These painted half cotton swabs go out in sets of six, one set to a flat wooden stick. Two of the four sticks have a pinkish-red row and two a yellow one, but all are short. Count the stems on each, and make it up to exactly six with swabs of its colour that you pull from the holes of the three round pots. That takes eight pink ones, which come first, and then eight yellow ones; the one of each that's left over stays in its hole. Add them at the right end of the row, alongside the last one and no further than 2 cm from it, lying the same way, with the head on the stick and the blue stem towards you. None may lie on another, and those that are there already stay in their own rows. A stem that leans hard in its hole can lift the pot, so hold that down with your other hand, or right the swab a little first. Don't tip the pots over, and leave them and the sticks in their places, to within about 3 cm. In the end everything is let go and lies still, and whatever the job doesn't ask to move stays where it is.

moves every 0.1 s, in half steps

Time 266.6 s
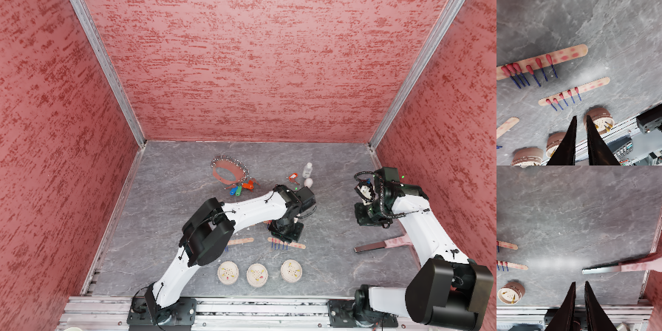C550 R599688345500598521600500499012 L537706334516598491586481452013

L484452478527558483500
L485452474526558479500
L490450473525558477500
L490452472523560474500
L495456471522560471500
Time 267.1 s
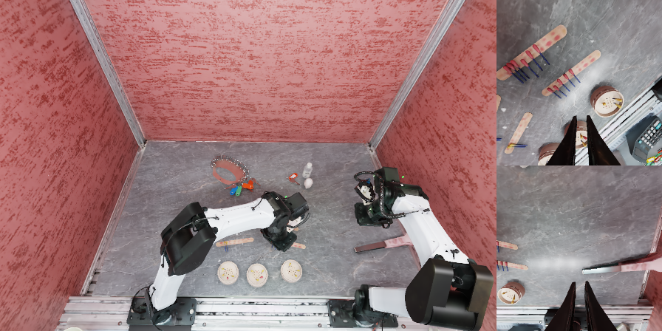C550 R599688345500598521600500499012 L530702328521598495565482426013

L493460470522560471500
L494462468518560470500
L495462469517560468500
L495462471515558467500
L492464472516558465500
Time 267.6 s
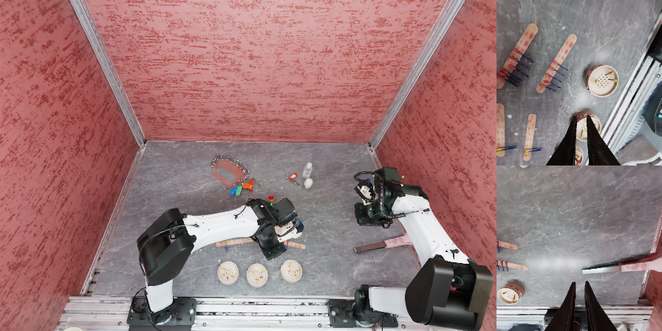C550 R599688345500598521600500499012 L525700321529595493536483408013

L492464474514558465500
L490466472512558464500
L492466472510558463500
L492470468508558463500
L491472463506560464500
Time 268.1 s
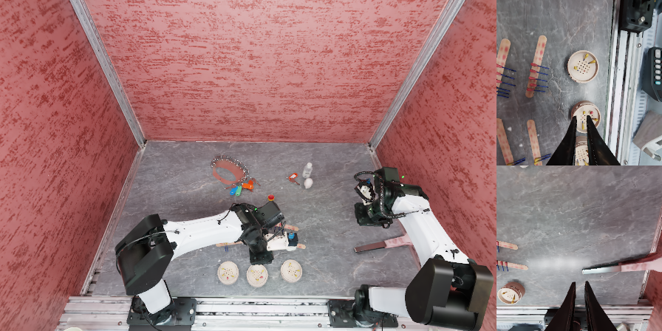C550 R599688345500598521600500499012 L520698315537592486506482402013

L486474460501560465500
L481476456499560466500
L482482454498552468500
L480486453497548470500
L490498465497534476500
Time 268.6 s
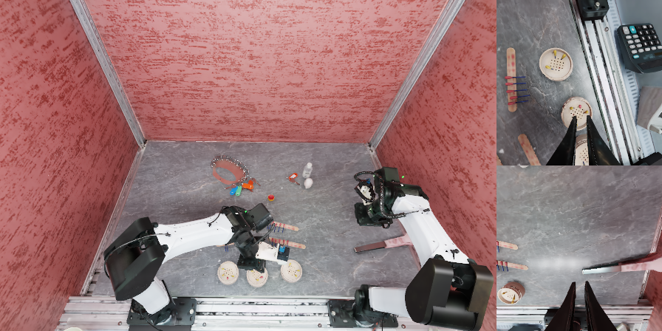C550 R599688345500598521600500499012 L514699308542586471472482406013

L501506479498522480500
L508510490499512485500
L512510496499508485500
L513510498498506487500
L511508497497506489500
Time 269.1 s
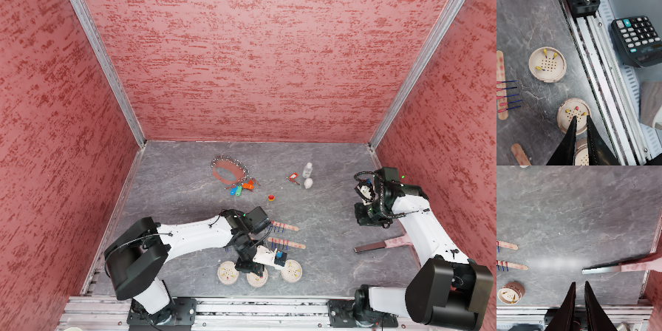C550 R599688345500598521600500499012 L514702306542585469467482407013

L509508497497506489500
L509510497497504489500
L508514496497504489500
L508510496497504491500
L508504496497504491500
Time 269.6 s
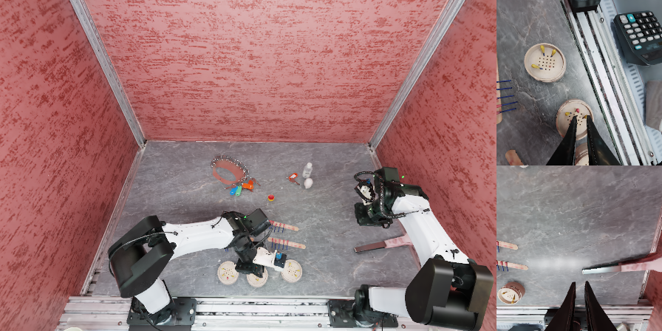C550 R599688345500598521600500499012 L514705306542585468467482407013

L509498497497504489500
L508496496497504489500
L508496496497504489500
L506496496497504491500
L505494497499504491500
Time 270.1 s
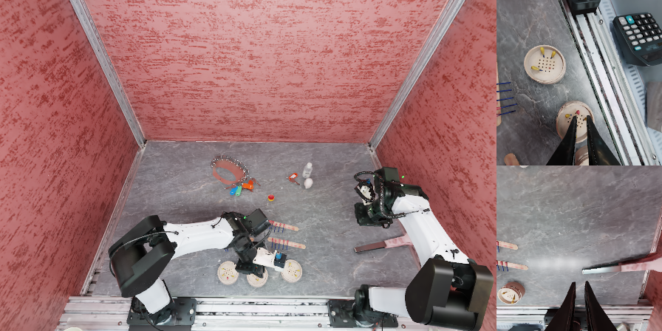C550 R599688345500598521600500499012 L515705306544584467466482408013

L505494497500502494500
L503496499
L503496499
L502496501
L500496500
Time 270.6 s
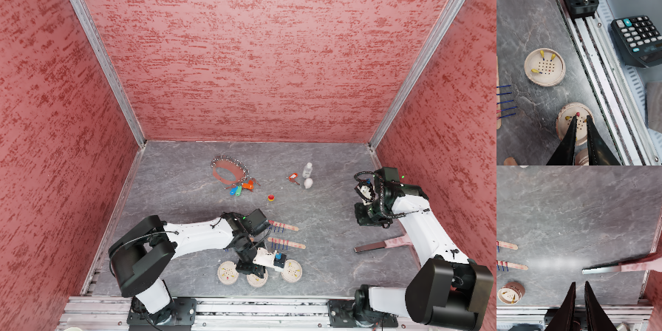C550 R599688345500598521600500499012 L515705306546583467464482408013

L500496500
L500496500
L500496500
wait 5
L500508500
L499518502
L499526502
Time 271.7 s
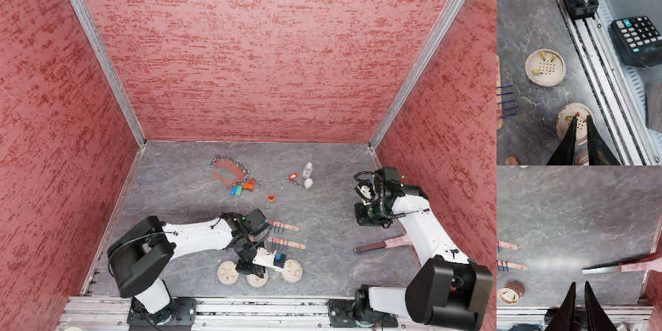C550 R599688345500598521600500499012 L515705306546582467464483408013

L501532503
L501528503
L503530503
L501530503
L501532503
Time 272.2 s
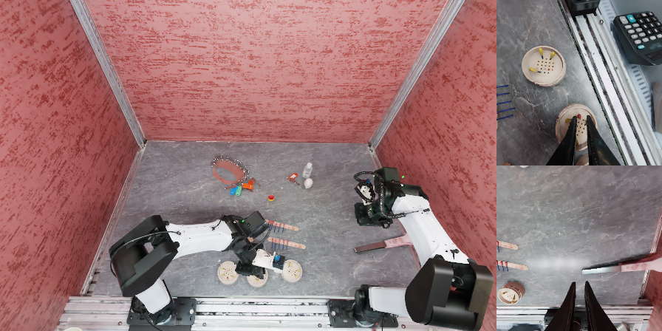C550 R599688345500598521600500499012 L515708306547582468464484408013

L501534503
L501534503
L501528503
L499522502
L501516503
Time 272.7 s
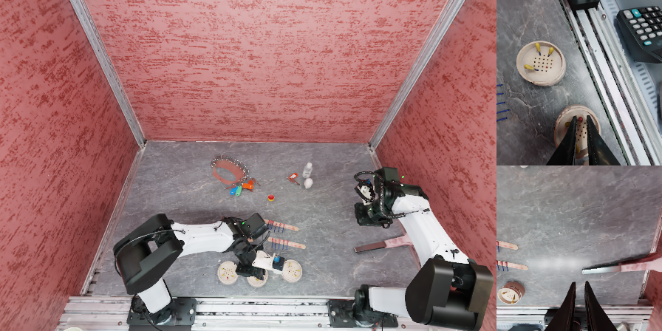C550 R599688345500598521600500499012 L515710306547582468464484408013

L499516502
L499516502
L497516501
L497514501
L499508502
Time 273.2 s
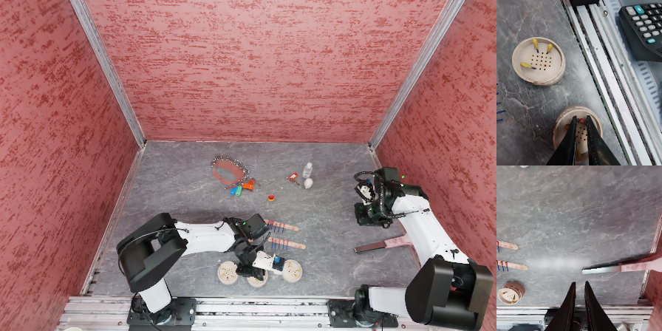C550 R599688345500598521600500499012 L515712306546582467464483408013

hold
hold
hold
hold
L500500500500500500487
L500500500500500500487
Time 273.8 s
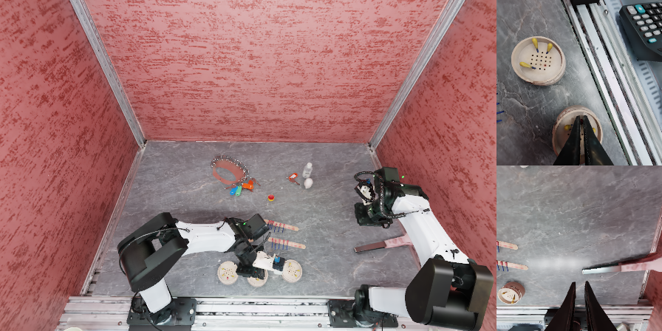C550 R599688345500598521600500499012 L515712306546582467464483408005

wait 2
L499500502
hold
L503490503501500484496
L508478503502500467496
L508476503504502457496
L510474501505504453496
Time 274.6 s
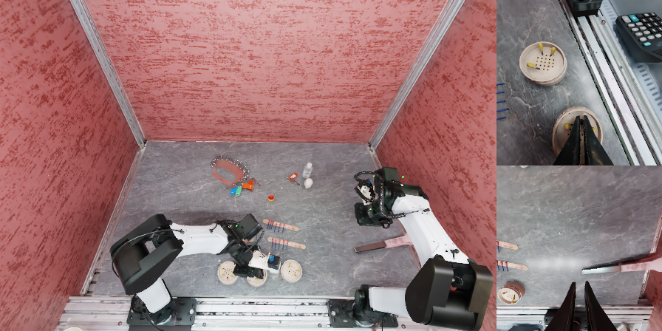C550 R599688345500598521600500499012 L515712306556576467464486408005

L516468501504504463496
L520462502502502475496
L526456498503504484496
L528448497502504486496
L530444497504504489496
